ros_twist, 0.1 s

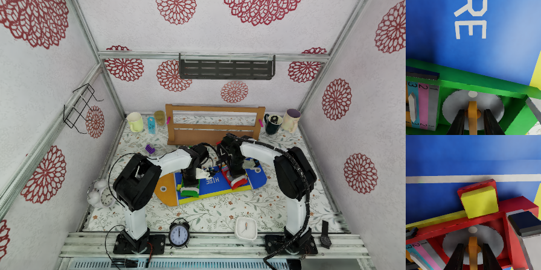R 307 -104 36, -2 -1 -100, -98 -19 2, 22. L 257 112 36, 1 1 -100, -98 -19 -1, 23. Camera -140 60 876, 64 -1 -77, 0 -100 1

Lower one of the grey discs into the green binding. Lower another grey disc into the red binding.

right_twist: {linear: {x: -0.006, y: -0.003, z: 0.163}, angular: {x: 0.00, y: 0.00, z: 0.00}}
right_gripper: {position: 0.024}
left_twist: {linear: {x: -0.008, y: 0.005, z: 0.160}, angular: {x: 0.00, y: 0.00, z: 0.00}}
left_gripper: {position: 0.024}
